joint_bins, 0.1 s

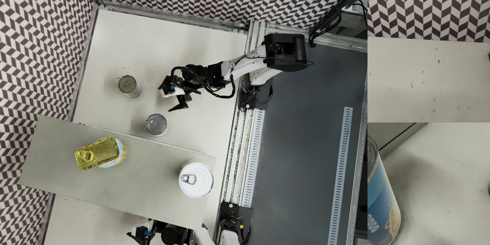R joints 14 79 24 27 -18 -9, 343 -168 100, 73 50 -46, 56 -83 -1, 95. L joints -2 91 14 68 -6 -1, 379 316 120, 98 9 -16, 9 -100 0, 95. Camera 232 4 1038, 3 -9 -100, -98 -18 -1

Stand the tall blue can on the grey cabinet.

132 129 128 130 126 127 255 128 128 128 128 128 128 255
